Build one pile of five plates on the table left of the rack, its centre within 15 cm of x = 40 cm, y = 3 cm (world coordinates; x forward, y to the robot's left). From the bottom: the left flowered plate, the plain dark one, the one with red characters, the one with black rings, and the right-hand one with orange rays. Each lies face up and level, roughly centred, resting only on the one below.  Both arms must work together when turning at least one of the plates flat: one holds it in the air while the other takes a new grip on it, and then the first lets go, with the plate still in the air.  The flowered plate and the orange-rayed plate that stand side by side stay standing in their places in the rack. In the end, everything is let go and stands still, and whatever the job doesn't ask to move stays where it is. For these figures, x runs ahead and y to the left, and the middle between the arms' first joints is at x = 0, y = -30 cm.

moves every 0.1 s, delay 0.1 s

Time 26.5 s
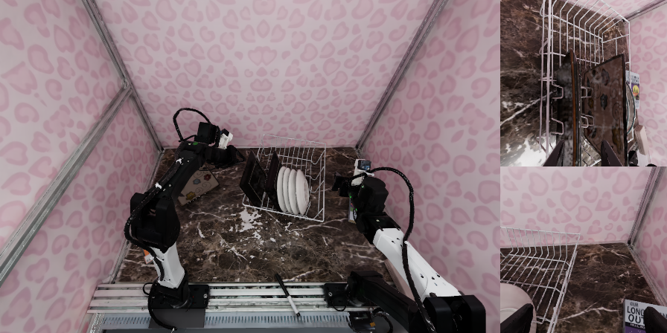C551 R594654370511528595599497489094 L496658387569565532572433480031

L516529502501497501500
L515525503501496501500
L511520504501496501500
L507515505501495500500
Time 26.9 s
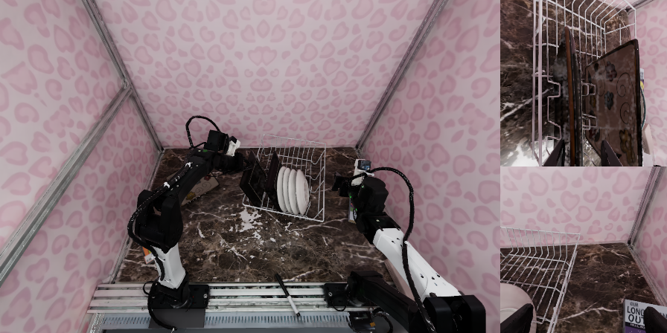C551 R594654370511528595599497489094 L501664386569565531572433479031

L502511506501495500500
L499509505500495501500
L498507504500496501470
L498507503500497501470
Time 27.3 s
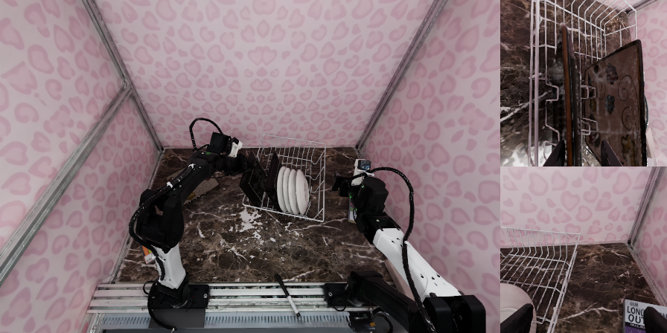C551 R594654370511528595599497489094 L501665387569565533572434480013

L499507502500497500488
L501505501501499500494
L502505501500499500494
L502504499500499500494
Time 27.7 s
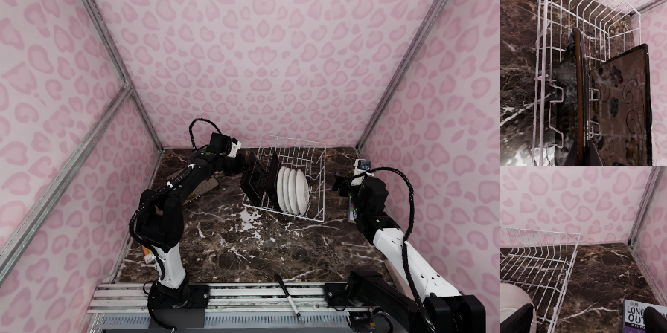C551 R594654370511528595599497489094 L500666388568565534573434482007

L502499499
L502494499
L501479499
L501464498
L499441497
L498420496
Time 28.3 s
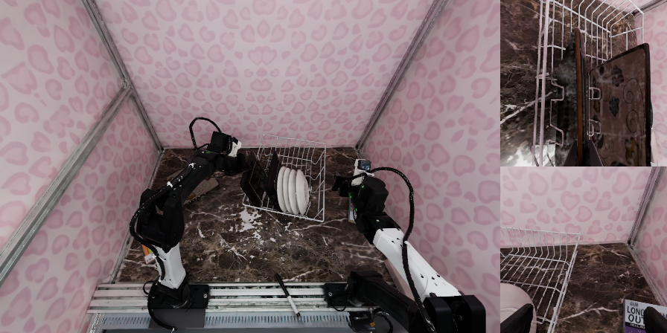C551 R594654370511528595599497489094 L500664387565569532575436485007

L489408487503501501494
L481407476503503504494
L470404476514504508494
L462407480524504510494
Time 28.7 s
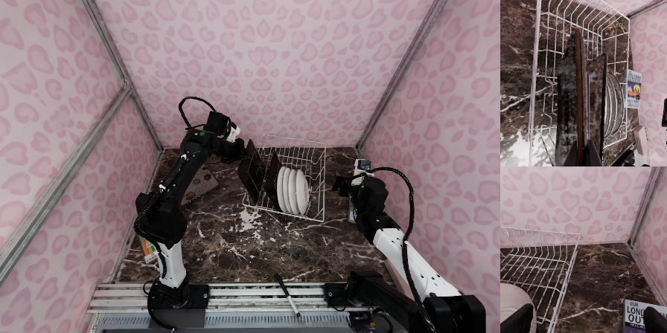C551 R594654370511528595599497489094 L497637384561571535579442480007

L450418486533503514494
L442424490539502517494
L441432493543503521494
L445435495546504522494
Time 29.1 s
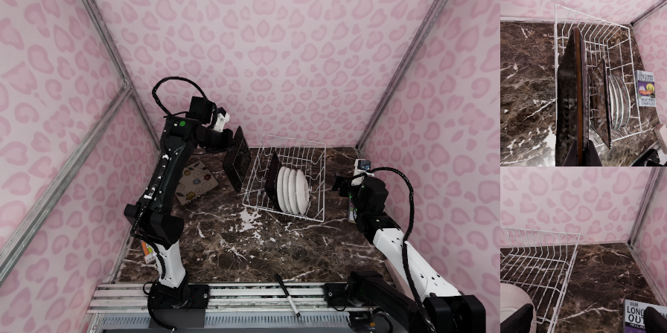C551 R594654370511528595599497489094 L482627383550572548586460469007

L452451502545505525494
L458463513545505527494
L462476525544505529494
L464482531545505530494
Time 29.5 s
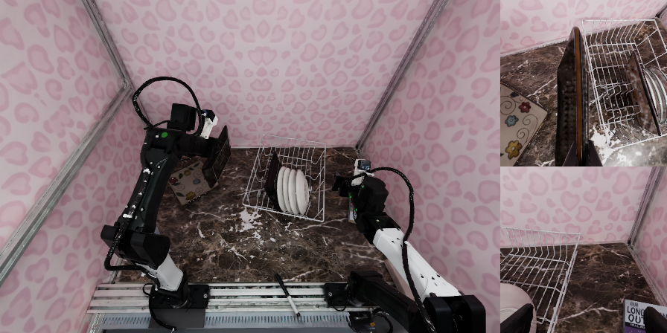C551 R594654370511528595599497489094 L470632381535572559590491457007

L464484533547504531494
L465480534549504532494
R503513491490510495484 L465474534551503533494
R507527482481519490484 L466467536553502533494
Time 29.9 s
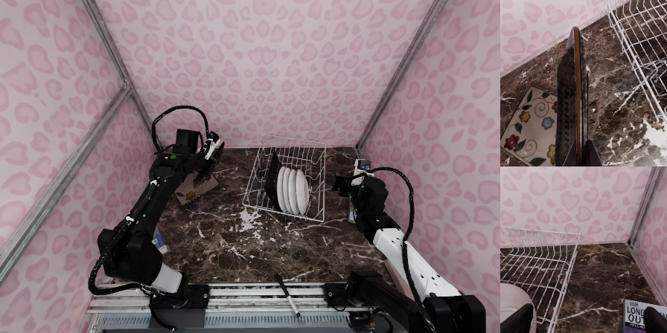C551 R594655370513529595599496488087 L461655383521572566582524448007

R479520479478520483460 L466463535554501533494
R457506479480518478463 L465460535555500533494
R433495482486514475463 L466456531555499534494
R429493483491513472480 L466453529555498534494
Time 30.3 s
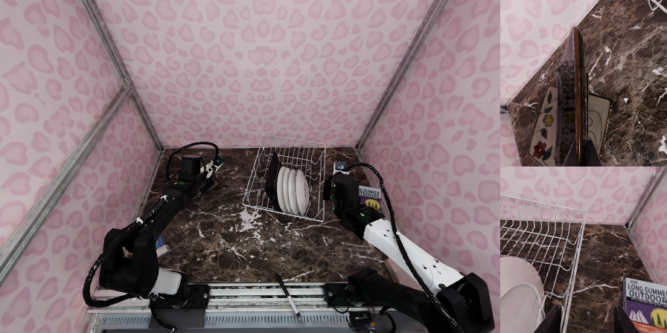C551 R573657367522543587596476487034 L454675383508563577564556448007

R437500490497513475491 L468457523552498533494
R444504496502512479500 L468466519548498533494
R470504499504512486500 L470488512538498532494
R489500500505510490500 L471510504527498530494
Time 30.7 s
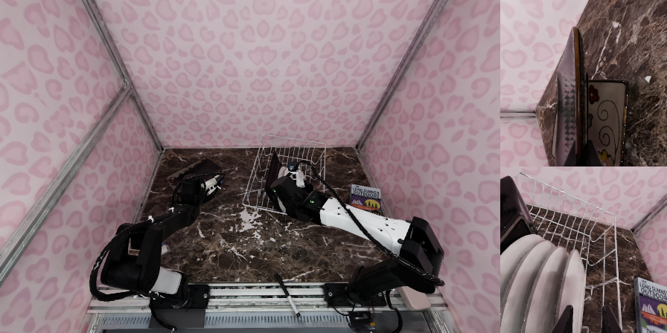C551 R545660366533541585589457486025 L449688382500549587542579455007

R506495498505509494500 L475502503521497524494
R510493497504507495500 L480481511520497517494
R510495497503505495500 L485474513515496510494
R508497497501504495500 L487470513514496506494
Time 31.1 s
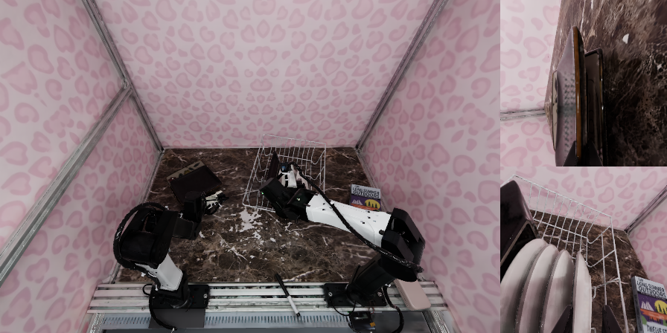C551 R545660367538538585588457480025 L446699378494545589525587458007

R507498497501503494500 L488469513514495504494
R507498497500503495500 L488469513513495503494
R505499498500502495500 L488469513513495502494
R503499499500501497500 L488468513513495502494
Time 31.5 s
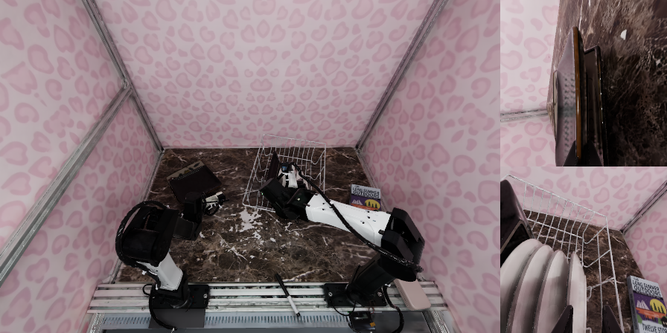C551 R547659366540537584586454478025 L445699378494545589524588458007

L489469513513495502494
L493469513513496501494
L497469513513498500494
L500470513513500499494
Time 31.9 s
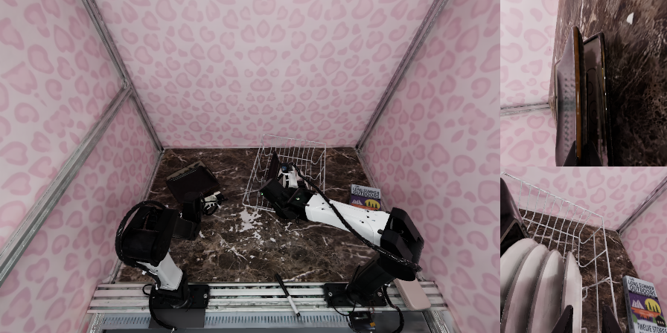C551 R547659366542536584585453477025 L442699378489544589523588459007

L502470513513500499494
L502473512512500498494
L502477510510500498494
L502481508508501499494
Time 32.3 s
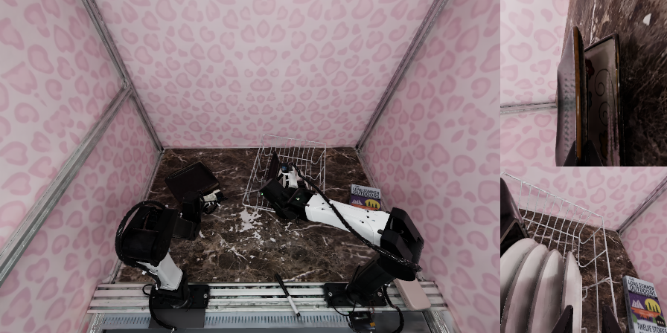C551 R547659366542536584585453478025 L442695380488539591523590464007

L502484507506501499494
L502486506505501499494
L502487505505501499494
L502491503504501499494
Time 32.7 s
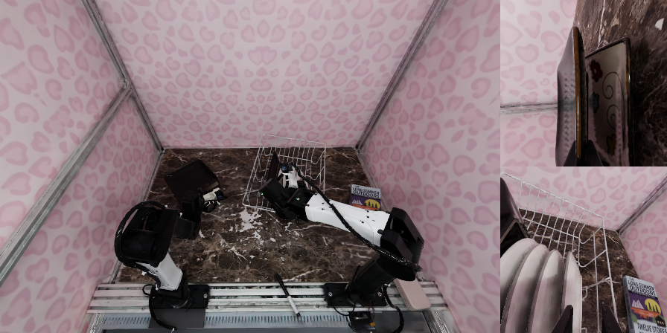C551 R547659366542536584585453478025 L442693381488537592523591467007

L502495502503501499494
L502496502
L502496502
L502496502
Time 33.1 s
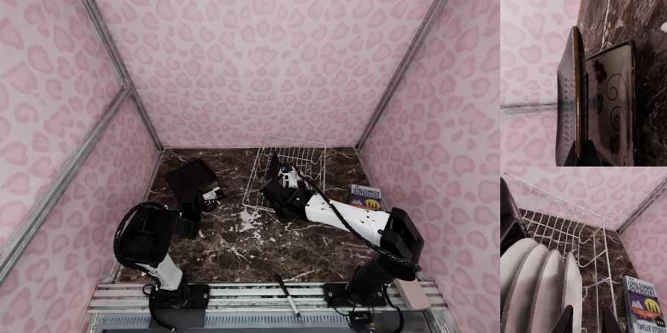C551 R547659366542536584585453478025 L442693381489536593523591467007

L501496501
L501496501
L500496502
L500496501
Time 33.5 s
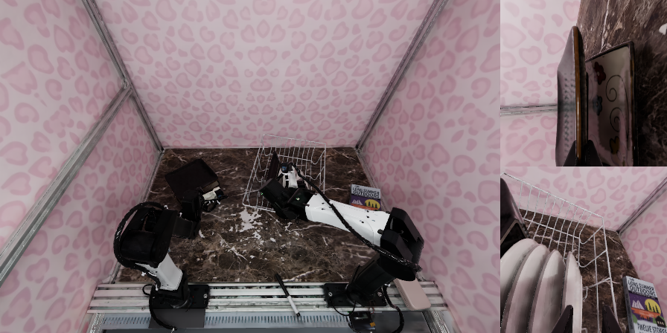C551 R547659366541535584585453478025 L443693381490536593523591467007

L500495501
L500495501
L500495501
R499503501 L499499503
R498505502500501499500 L497504505503501500494
R497507503 L495512510504503500494
R496509504500501498500 L493520512504505500494
R496507505 L495520512504505500494
R496505505502501499500 L499513511506505500494
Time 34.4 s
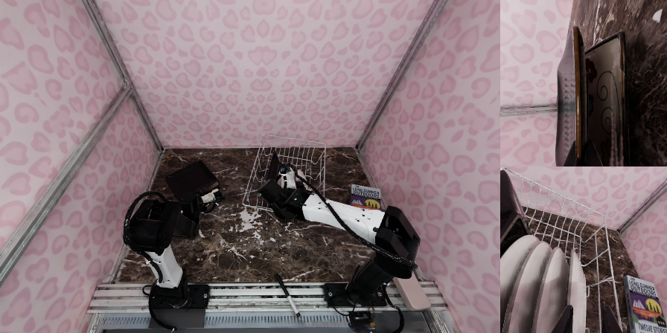C551 R546662367542536583585451478025 L439702383491539592524590464007

R498508504 L503500511508505500494
R500512503 L504501508506504501494
R501515501 L504499505504503501494
R503518500500502497500 L503498504504502500494
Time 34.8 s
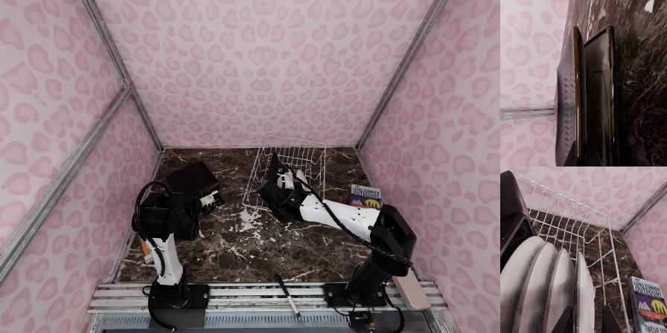C551 R545664368541535584585453478025 L440703384493534594522592468007

R503515500500502497500 L503497503503502500514
R503512500 L503497503503502500514
R506510501 L502498503502501500512
R509510502 L502510498496501499500
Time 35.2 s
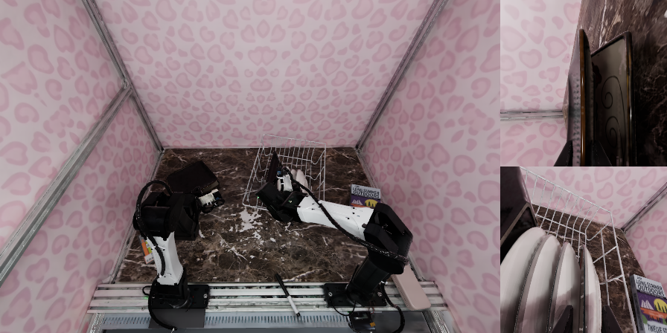C551 R545667368542536584585451478025 L440698387494526596521595476019

R511510503 L501519495491501498500
R511509503 L500520496488501496500
R509508503 L498519499483501492500
R506507502 L495516501480500489500
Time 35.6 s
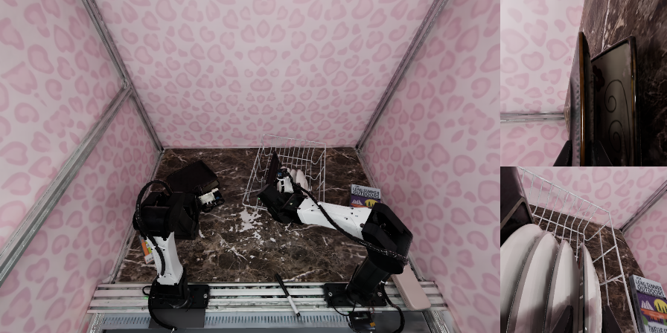C551 R546669368543533584584450476025 L440700387496532595522593470019

R513506498498502498500 L495510500479499487500
R521506494497504496500 L497512497478499486500
R523505493497506495500 L502519490477500486500
R521501493498507494500 L503520486477500487500
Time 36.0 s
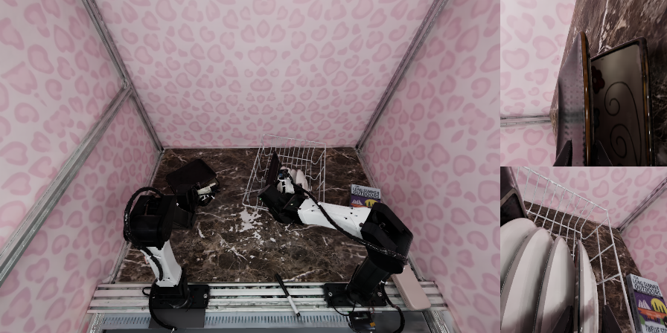C551 R549671368546534582582447476025 L439699390500544590532585458019

R518497494500508493500 L505517482480499489500
R516494496501509492500 L507513481483499490500
R514493498501509491500 L510509479486499492500
R514493497501508490500 L511508477488500494500
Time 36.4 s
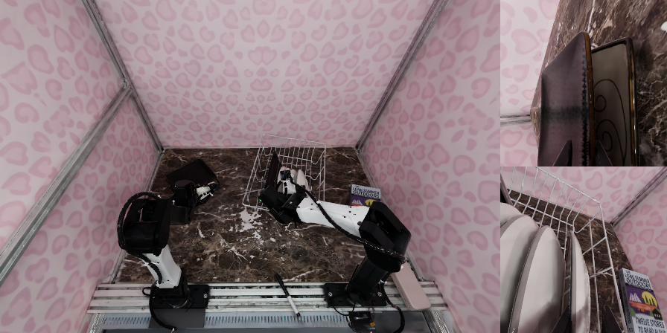C551 R551671367552533579578444472025 L439700388503554584538577449019

R515492496501508489500 L513502476490500495500
R515492495501508488500 L513497474491500496500
R512492497501507488500 L512498474491499497500
R511492498502507489500 L509502475491499498500
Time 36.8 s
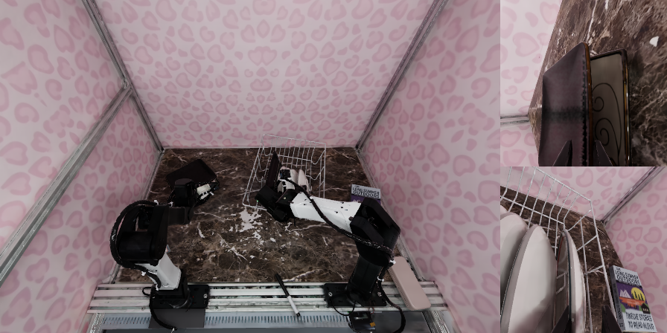C551 R552670367558530576573439468025 L443692386506551586540578451019

R510492498502506490500 L505513477489498498500
R509493497502505490500 L502529475485498498500
R508493497501504490500 L500536475483498499500
R507494496501503490500 L500535476483498499500
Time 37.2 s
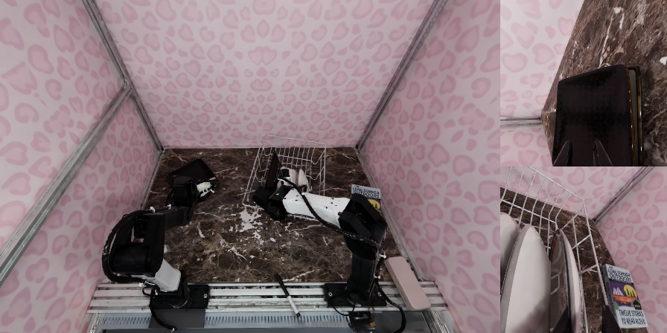C551 R553670367563527573569437464025 L444688386506549587540579453019

R506494497500503490495 L501534476484499499500
R505494496500503489495 L501533477484499499500
R501496500502502492495 L501531478486499499500
R497497502503502494500 L501526481488499500500
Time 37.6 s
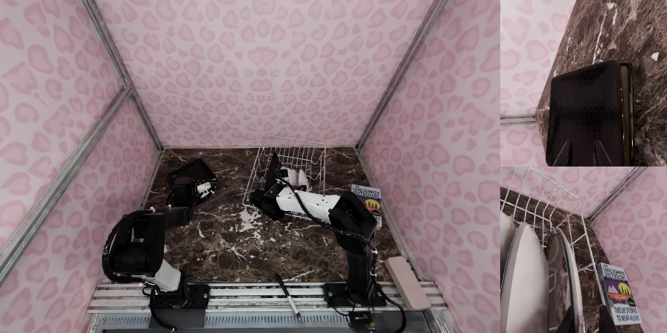C551 R552671367566524571565434462019 L444692384506553584541576449019

R499496501503501495500 L500520486491499500500
R501495501502500495500 L500511491494500500500
R503495500502499495500 L499506495496500500500
R502495500501499495500 L499503497
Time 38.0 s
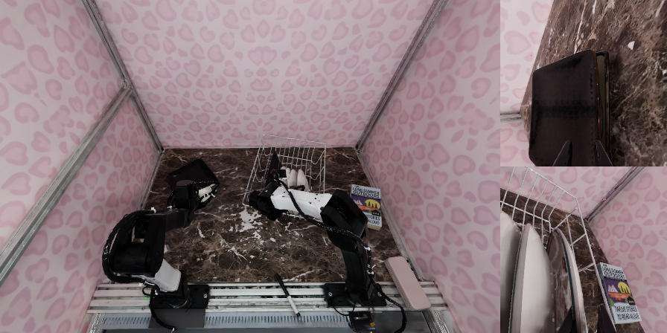C551 R552671367567523570564434460018 L444696380505560580542572444019

R502495500501499495500
R502495500501499495500
R502495500501499495500 L500499501
R502496500500499496500 L501498502
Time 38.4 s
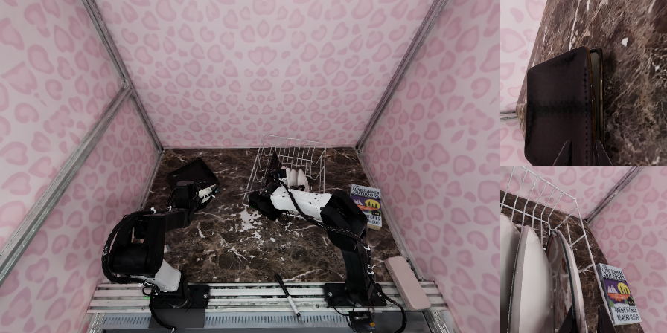C551 R552671367567521571563434460018 L444697379505561579542571443019

R501497500500500497500 L501498502
R501499500 L500498502
L500498502
L500498502
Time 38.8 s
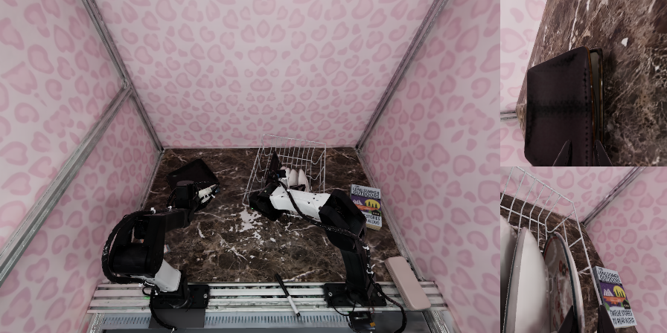C551 R552670367568518571561432460018 L444697379505561579542571443019

L500498502
L500498502
R502501503 L500498502
R504503506 L500499502
R504503506 L500498502
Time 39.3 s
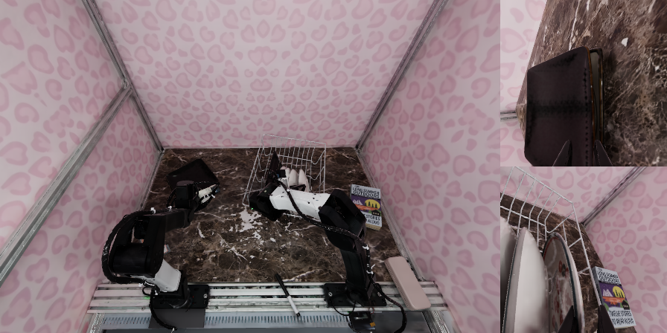C551 R552670368567519571561432460018 L444697379505561579542571443019

R504502504 L500499502
R505502502500500502483 L500498502
R505502502501501503483 L500499502
R505500501502501503500 L500499502
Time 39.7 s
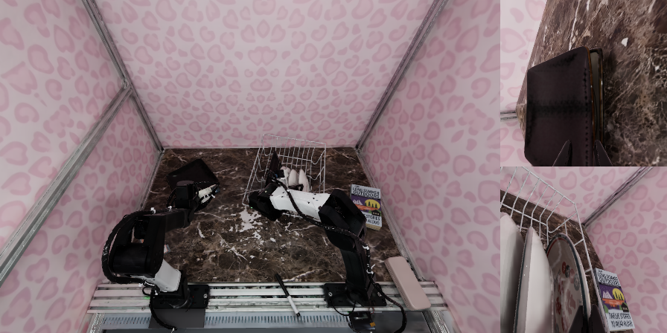C551 R552671368567518572559429463005 L444697379505561579542571443019

R504500501502502504500 L500498502
R504500501502502504500 L500499501
R504501501502501504500
R503499501502501504497 L508484498510509498506
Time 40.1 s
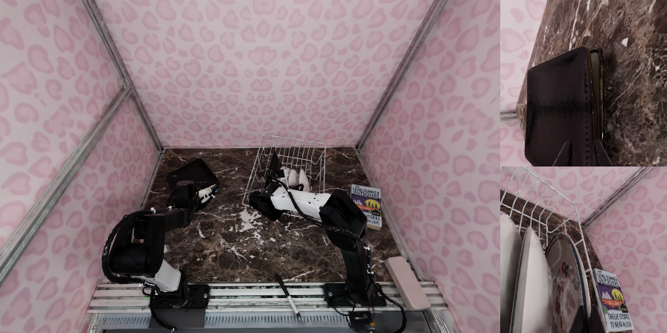C551 R552670368567518572560430462005 L444697380505561579542571443019

R501497502501501503497 L515469494520518496506
R499491503500501500497 L518466472523523493516
R497485504 L519470452522525493514
R497476504 L528467451521527493516
